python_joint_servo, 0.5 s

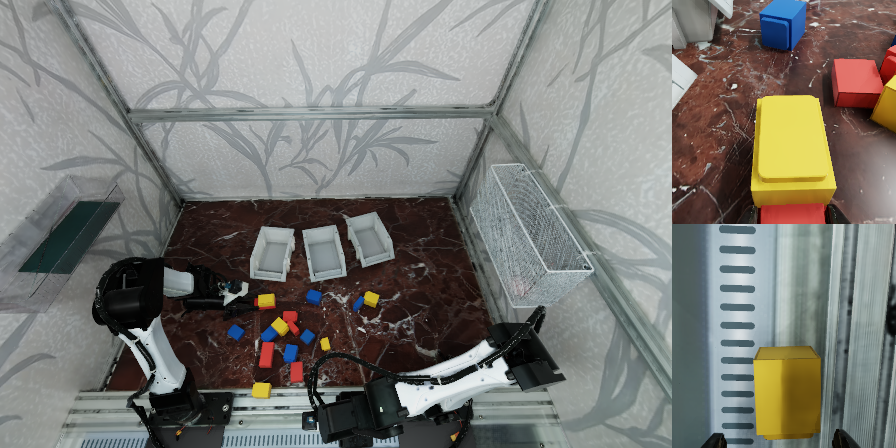R joints 102 66 35 -40 3 10, -40 -81 58, -1 30 -95, 100 4 0, 50. L joints 8 113 45 -24 66 94, 281 187 19, 9 -91 -40, -100 -10 0, 31. Camera -109 -68 886, 63 0 -78, -2 -100 -1
right.servo_j([1.777, 1.151, 0.603, -0.701, 0.052, 0.166])
right.gripper.move(0.050)
left.servo_j([0.143, 1.981, 0.794, -0.419, 1.154, 1.636])
left.gripper.move(0.031)

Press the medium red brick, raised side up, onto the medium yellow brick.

right.servo_j([1.771, 1.142, 0.603, -0.639, 0.052, 0.179])
left.gripper.move(0.000)
